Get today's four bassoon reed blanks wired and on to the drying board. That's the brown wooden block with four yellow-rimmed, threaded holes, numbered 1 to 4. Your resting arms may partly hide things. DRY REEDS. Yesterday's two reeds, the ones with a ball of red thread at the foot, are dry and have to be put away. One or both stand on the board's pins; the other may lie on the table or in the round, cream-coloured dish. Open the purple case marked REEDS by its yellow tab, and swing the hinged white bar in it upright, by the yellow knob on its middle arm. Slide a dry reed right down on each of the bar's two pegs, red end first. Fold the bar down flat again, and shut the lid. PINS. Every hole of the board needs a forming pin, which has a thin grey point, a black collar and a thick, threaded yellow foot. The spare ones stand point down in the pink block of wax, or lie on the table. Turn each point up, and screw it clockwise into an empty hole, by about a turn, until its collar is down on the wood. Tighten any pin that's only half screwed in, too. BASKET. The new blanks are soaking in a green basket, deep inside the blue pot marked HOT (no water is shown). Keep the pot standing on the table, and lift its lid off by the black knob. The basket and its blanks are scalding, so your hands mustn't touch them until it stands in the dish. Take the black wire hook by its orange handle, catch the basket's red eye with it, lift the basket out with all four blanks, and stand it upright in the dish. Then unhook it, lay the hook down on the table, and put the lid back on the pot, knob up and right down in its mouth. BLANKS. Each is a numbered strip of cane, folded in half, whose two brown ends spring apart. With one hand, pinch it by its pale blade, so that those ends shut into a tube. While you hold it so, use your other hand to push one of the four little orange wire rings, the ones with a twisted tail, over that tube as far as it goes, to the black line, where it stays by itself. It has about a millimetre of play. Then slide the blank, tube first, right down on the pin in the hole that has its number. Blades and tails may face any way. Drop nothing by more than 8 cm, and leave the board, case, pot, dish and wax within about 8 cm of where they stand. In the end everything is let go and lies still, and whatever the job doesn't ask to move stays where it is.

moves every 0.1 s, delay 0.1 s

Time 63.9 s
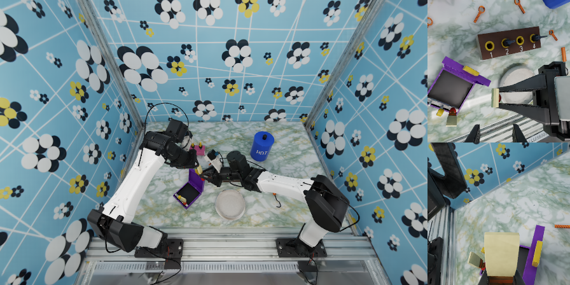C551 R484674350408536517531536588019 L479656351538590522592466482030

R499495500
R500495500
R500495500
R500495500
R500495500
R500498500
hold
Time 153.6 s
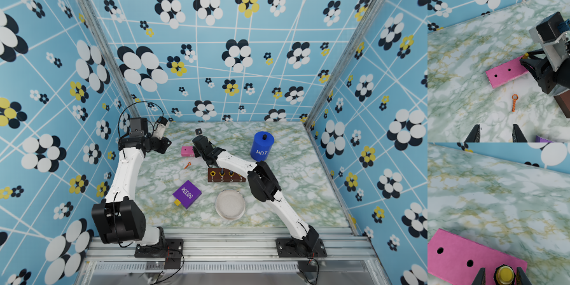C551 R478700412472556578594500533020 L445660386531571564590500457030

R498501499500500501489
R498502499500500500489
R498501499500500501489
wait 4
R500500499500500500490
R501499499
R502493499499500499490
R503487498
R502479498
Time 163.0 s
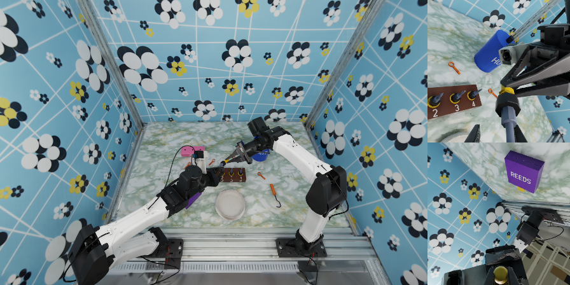C551 R513660358416551483547555431011 L507662351566534567568435467030

L503484507503499497500
L502484507503499497500
L502485506503499497500
L502486506503499497500
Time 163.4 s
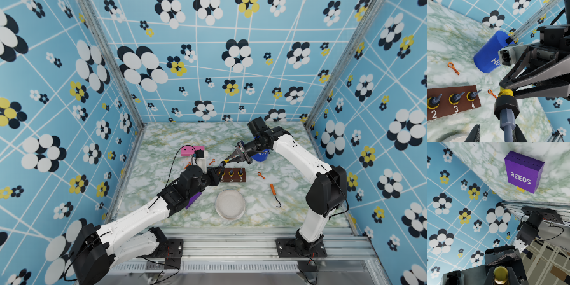C551 R513660358416551483547555431011 L507662351566533567568434466030

L502488505502499498500
L501492503501499499470
L500497502501500499470
L499500500500500500488
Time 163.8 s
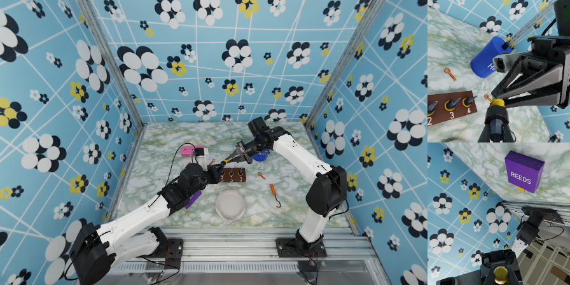C551 R513660358416551483547555431011 L508658352566531569567434466011

L500500500500500500490
L500499500500500500490
L500499500500500500490
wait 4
R499501500500500500519
R499501500500500500519
R500501500500500500515
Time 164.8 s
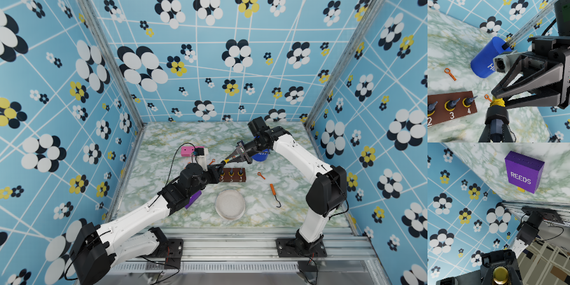C551 R513660359416551483547555431021 L508658352566531569567434466011

hold
L500502500
L500502500
L500502500
R500501499 L500502500
R503500498499500500500 L499504499
R506500497498499499500 L498506499498500501490
R515497498499499498500 L497513503491497502490
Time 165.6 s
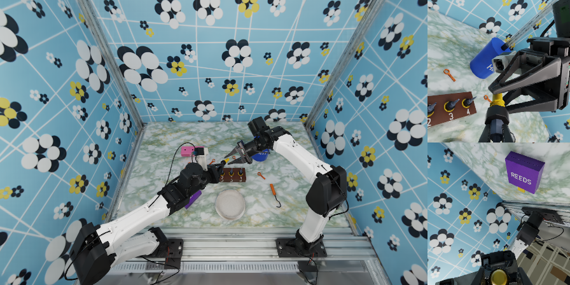C551 R513660359416551483547555431029 L508658353566530569566434465011

R523494500501499497500 L496520506484494503490
R532495513511499492500 L495529515471487504490
R537500522519498488500 L493536521462481505490
R541509535531497480500 L488541525454474506490
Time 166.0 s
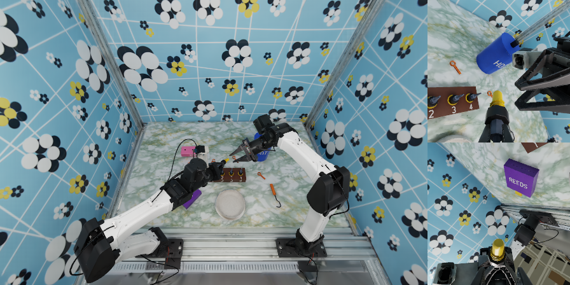C551 R520658361417555487549558435029 L509661356561542567569430481011

R544520545537496473500 L482547524450468507490
R549524551541496466513 L476550517449464508490
R553523556543495462513 L472552510449461509490
R559518560542495458507 L468553500449460511490
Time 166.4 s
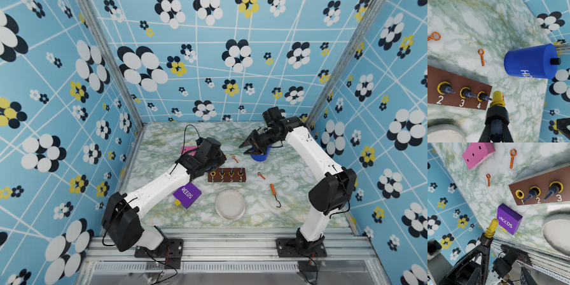C551 R533659373433573510564565459038 L509668368542571556569434531011

R563511563541494455500 L465552493450458513490
R567507562538493453500 L465550485451458514490
R570509560533493450500 L467547478452459515490
R565516552524494452500 L472543476458464514490
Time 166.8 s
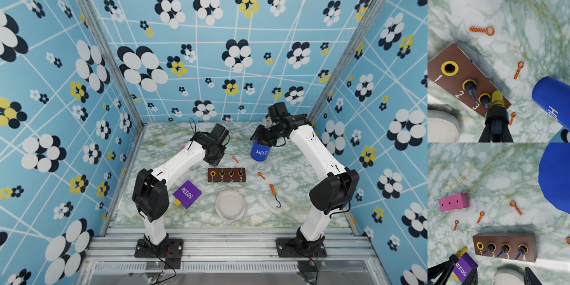C551 R550662389464585539589544486041 L505680375519593533551463578011

R558521546518494455500 L476540475463469513490
R542525534509495466500 L480535476473478510490
R529527523503496476500 L484530479480485508490
R517522514500498486500 L486523481486492507490
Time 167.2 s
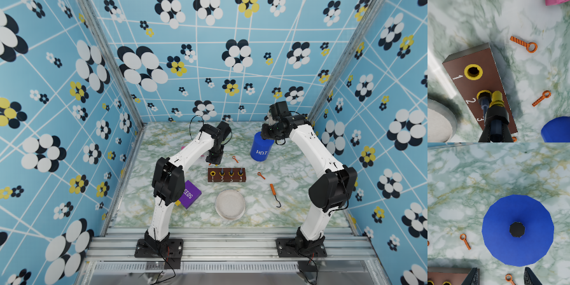C551 R565665399493585553599510497041 L502690375507599510528488595011

R510517509499499492500 L488520484490496506490
R506513508499500495500 L488517484491498506490
R505512507499501496500 L488517483491498506490
R504513507499501497500 L488516483491498506490
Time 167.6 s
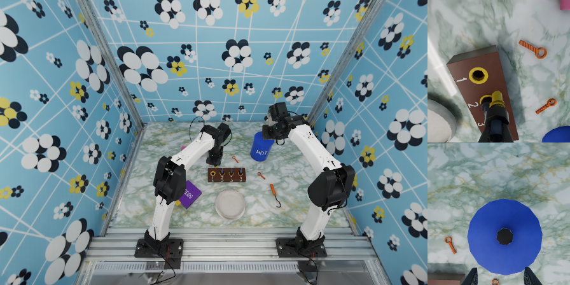C551 R567666401498585553600502500041 L502692375506600508524491597011

R504513507499501497500 L488515483491499506490
R503512505 L488513484491499506490
R503508503 L488513484491499506490
R501503501 L488513484491499506490
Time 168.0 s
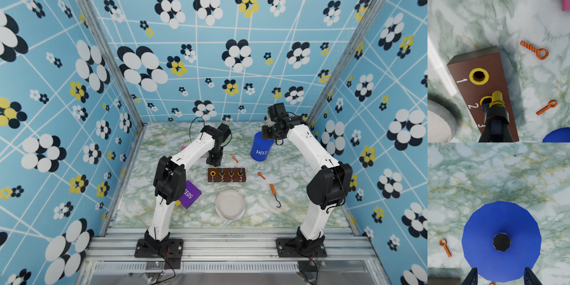C551 R568669402501585553600500499041 L502693374505600507524492597011

L488513484491499506490
L489513484491499505490
L491510487493499504490
L494505492496500503490
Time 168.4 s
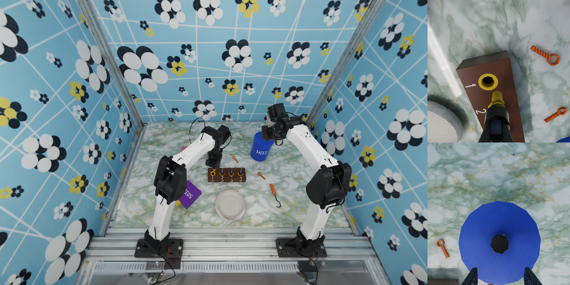C551 R569670402501585553600499499041 L500695372502600502523497597011

L497500497
hold
hold
hold
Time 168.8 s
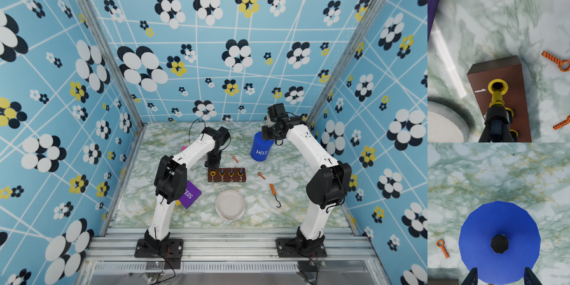C551 R569670402501585553600499499041 L499696370500600499523501597011

L501499502
L501499502
L501499502
L501499502
L501499502
L501499502
L501499502
L501499502
L501499502
L500499501
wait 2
L500501501
L500503501
L500504501
L499506500
L498507499
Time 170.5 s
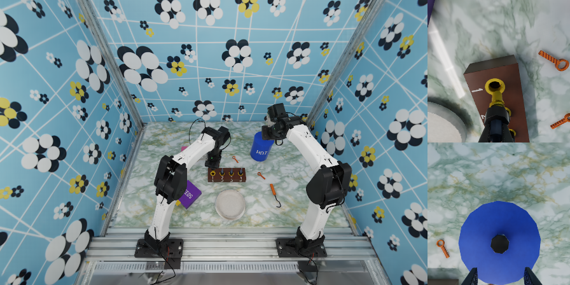C551 R569670402501585553600499499041 L499696371501600500523499597011

L498509498
L497509497
L497508497
L497508497
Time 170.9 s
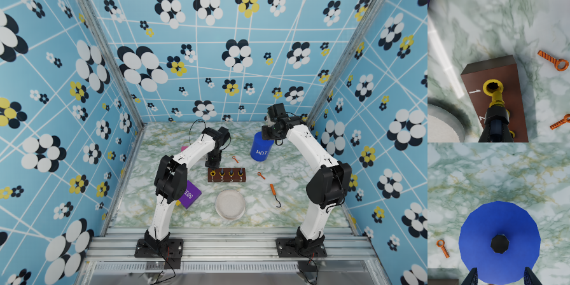C551 R569670402501585553600499499041 L499697371501600501523499597011

L497508497
L497508497
L497508497
L497508497
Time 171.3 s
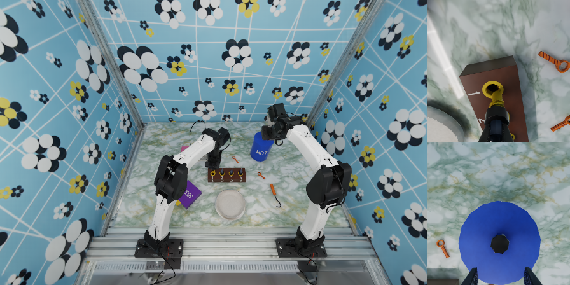C551 R569670402501585553600499499041 L499698371501600501523499597011

L497508497
L497508497
L497509496
L497510496
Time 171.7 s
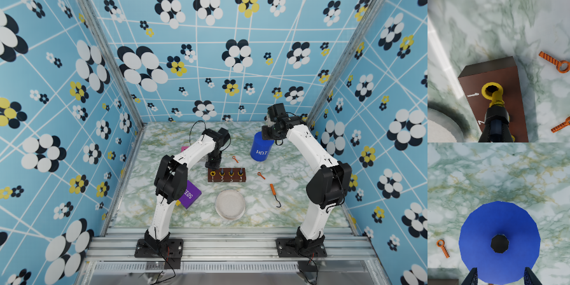C551 R569670402501585553600499499041 L499699371501600501523499597011

L496513496
L500500500500500500490
hold
hold
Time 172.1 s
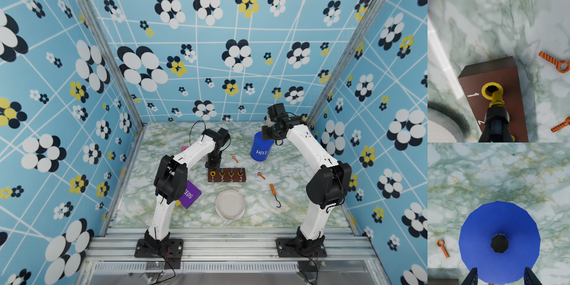C551 R569670402501585553600499499041 L499699371501600501523498597011

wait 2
L499498498
L498496497499500501490
L496490495
L496485494
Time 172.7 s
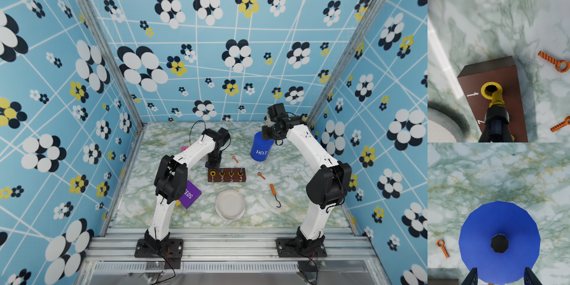C551 R569670402501585553600499499041 L500698372501600501523498597011

L496484495
L496482495
L497489497501500500490
L498497497
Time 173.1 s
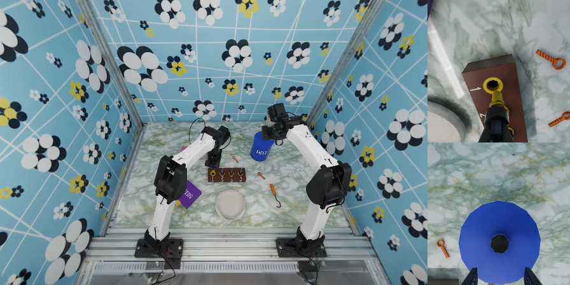C551 R569670402501585553600499499041 L499695371501600501523499597011

L497500496
L497502495
L497501495
L498497497
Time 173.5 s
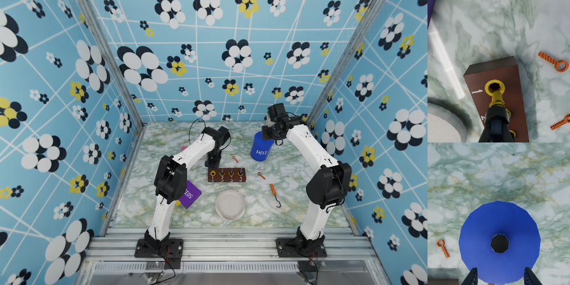C551 R569670402501585553600499499041 L499697371500600500523500597011

L499494498
L499494498
L499494498
L499493498
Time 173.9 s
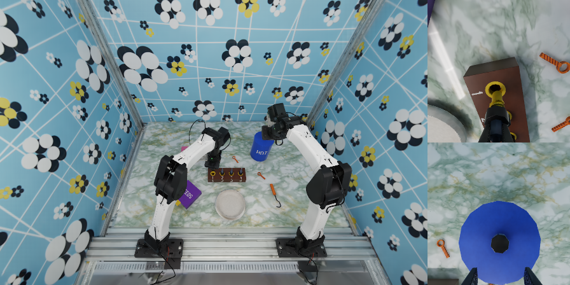C551 R569670402501585553600499499041 L499697371500600500523500597011

L499493498
L500493499
L500495499
hold
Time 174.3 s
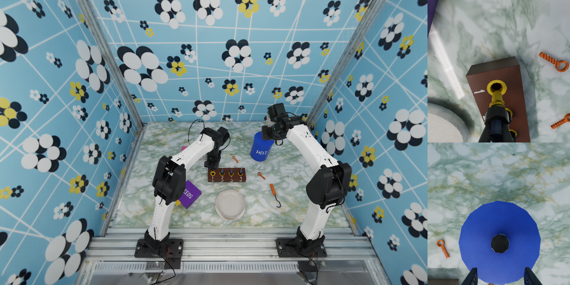C551 R569670402501585553600499499041 L498695370501600502523498597011

hold
L500502500
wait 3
L500503500
L501505500499500500490
L501507500
L501508500
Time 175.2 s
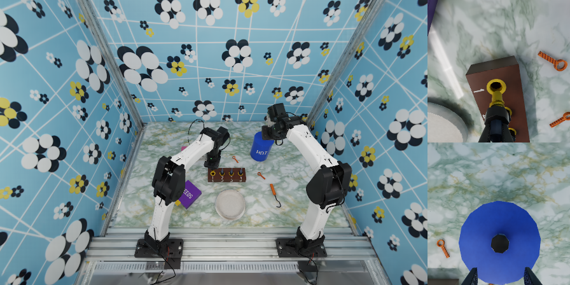C551 R569670402501585553600499499041 L498695370501600502523498597011

L501510499
L501510499
L501509500
L501507501
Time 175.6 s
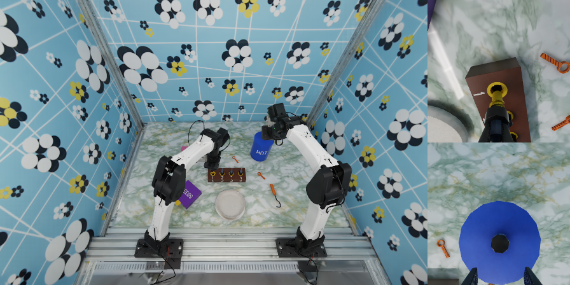C551 R569670402501585553600499499041 L498697370501600502523498597011

L501506501
L501507500
L501507499
L501507499
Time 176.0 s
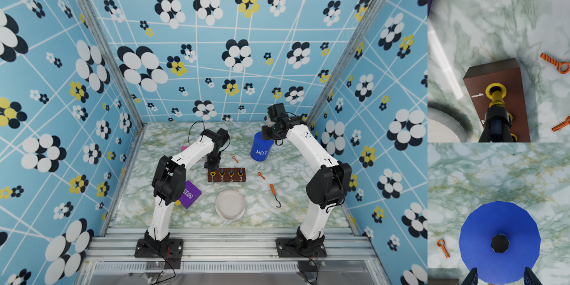C551 R569670402501585553600499499041 L498698370501600502523498597011

L501507500
L500507500
L500508500
L500509499
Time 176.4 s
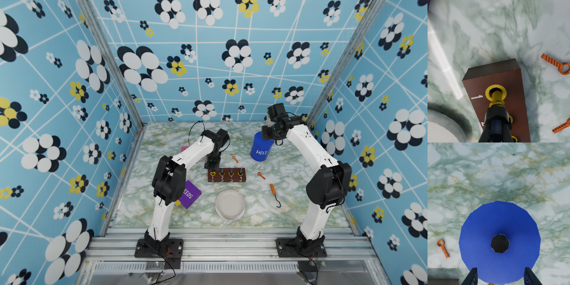C551 R569670402501585553600499499041 L498699370501600502523498597011

L500509499
L500510499
L501510500
L501511500
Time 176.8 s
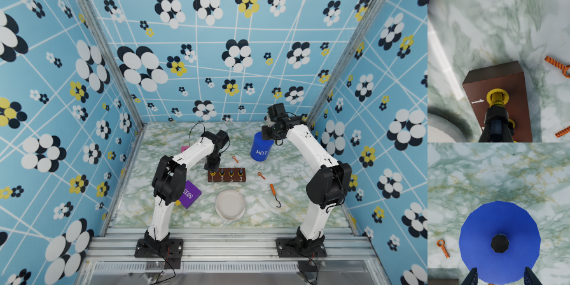C551 R569670402501585553600499499041 L498701370501600502523498597011

L501511500
L501512500
L501512501
L502512501
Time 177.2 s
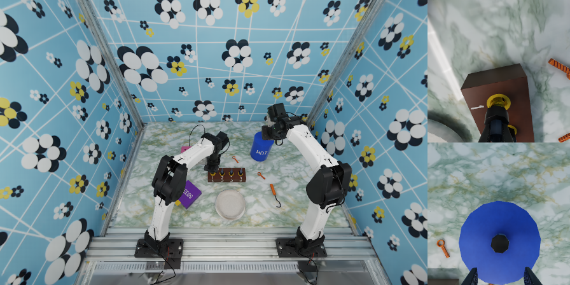C551 R569670402501585553600499499041 L498703370501600502523498597011

L501510501
L500500500
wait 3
L500501500500523501508
L500501500500547502500
L500502500501566502500
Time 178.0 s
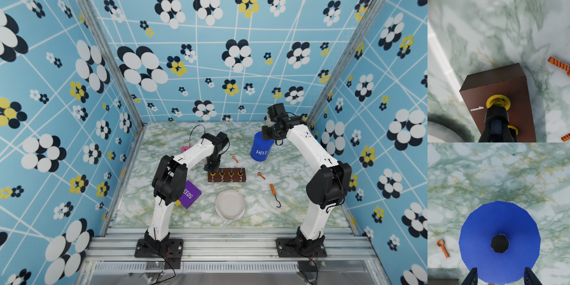C551 R569670402501585553600499499041 L498703370501600502532498595011

L500503500501576503500
L500505500501581503500
L500506501501584503500
L500508501501585503500
